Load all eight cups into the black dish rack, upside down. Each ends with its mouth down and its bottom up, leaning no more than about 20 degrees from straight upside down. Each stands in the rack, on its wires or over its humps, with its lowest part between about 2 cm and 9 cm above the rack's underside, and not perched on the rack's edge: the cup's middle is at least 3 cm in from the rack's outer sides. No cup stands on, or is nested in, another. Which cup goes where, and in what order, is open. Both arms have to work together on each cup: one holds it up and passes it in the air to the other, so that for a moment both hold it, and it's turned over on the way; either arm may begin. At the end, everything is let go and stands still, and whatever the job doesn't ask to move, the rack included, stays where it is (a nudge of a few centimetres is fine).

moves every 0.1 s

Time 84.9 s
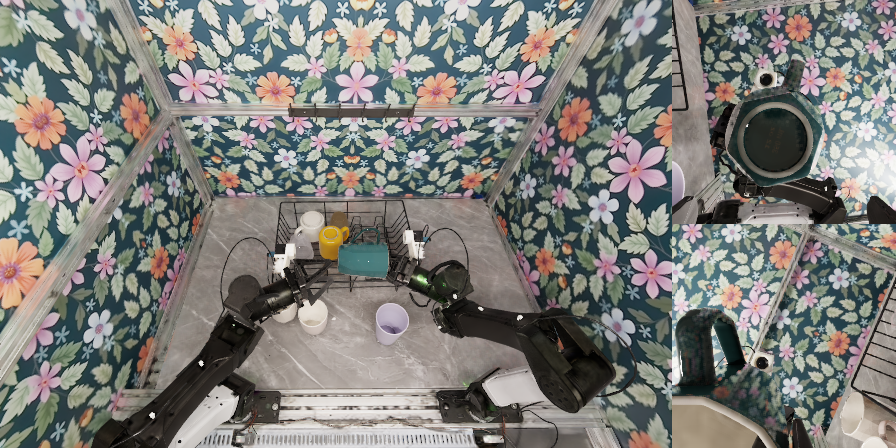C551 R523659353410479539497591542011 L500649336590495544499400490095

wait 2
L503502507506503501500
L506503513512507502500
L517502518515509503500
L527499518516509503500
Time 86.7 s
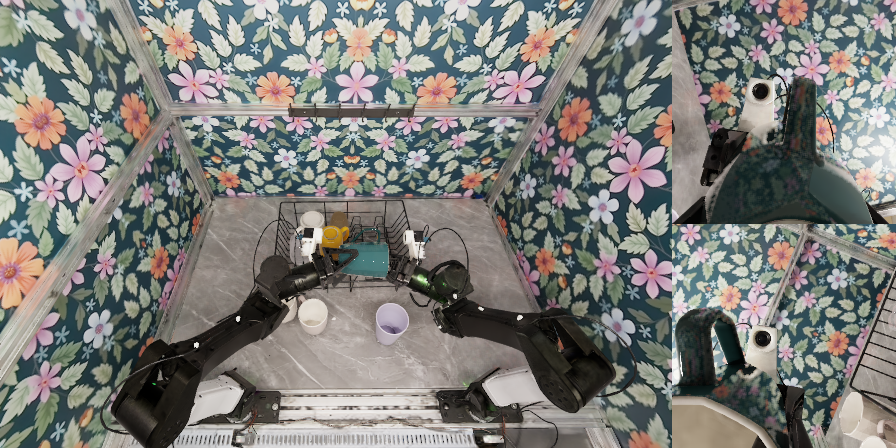C551 R524660354410479539497591541011 L514650345593493536500402479077

L501495502502499500460
L501496502
L500497502
R498501499499500499520 L500497501
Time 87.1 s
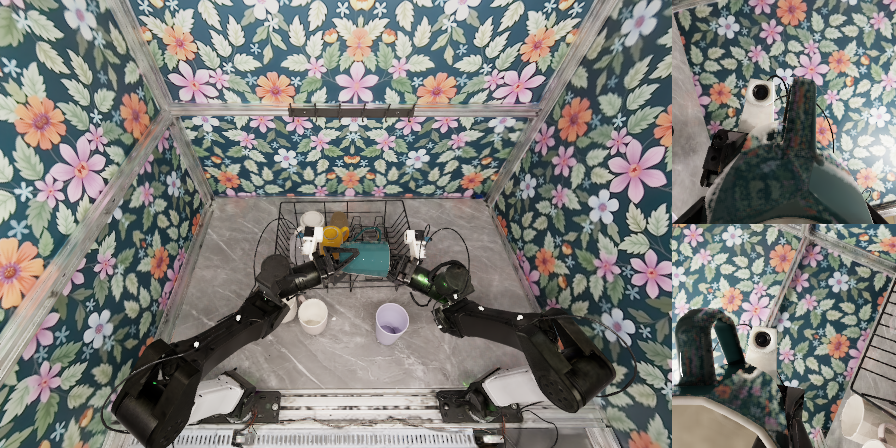C551 R524659354411479540497591542012 L515650346593493536501403478077

R498501499499500499520 L500498501
R498501499499499499516 L500498501
R501502502 L498493499
R501502502 L498493499
R501502502 L499493498
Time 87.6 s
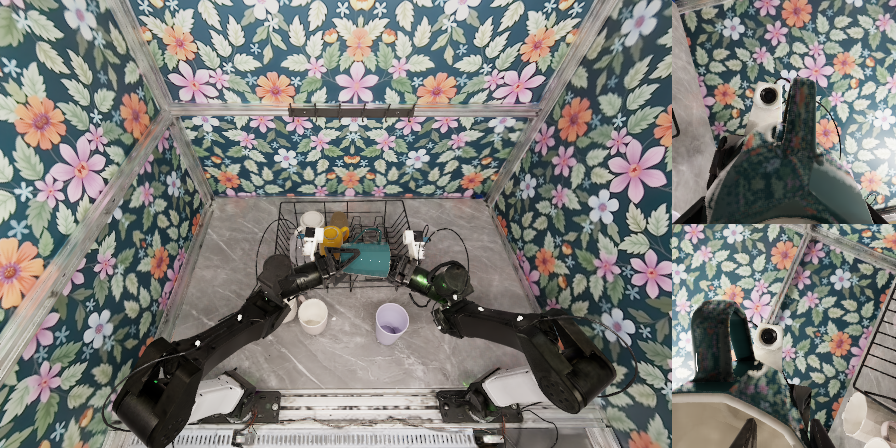C551 R523659353410479539497591542029 L515651346593494537502402479077

R513501503499500500500 L499493497
R525499504500500502500 L500493497
R536502501499501499500 L485492496502502496490
R540507495498502496500 L471492494502502495490
